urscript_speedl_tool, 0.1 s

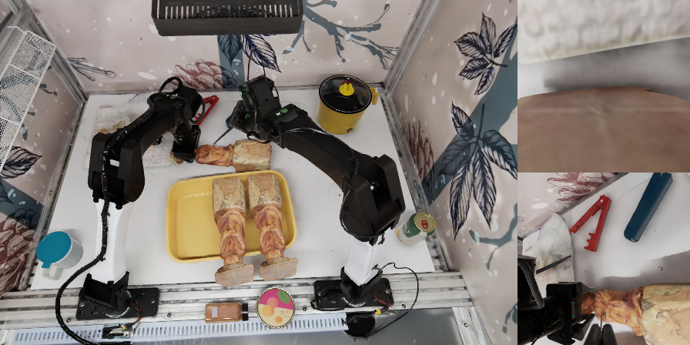R -49 677 562, -42 68 60, 81 58 -9, 1. L -214 852 569, 0 100 8, 9 -8 99, 53. Camera 883, 1 86 50, 100 -1 0

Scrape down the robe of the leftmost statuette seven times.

speedl(in_tool([-0.047, -0.059, 0.068, 0.01, 0.04, 0.04]), a=5) # right
rq_move(255) # right
speedl(in_tool([0.000, 0.000, 0.000, 0.00, 0.00, 0.00]), a=5) # left
rq_move(222) # left
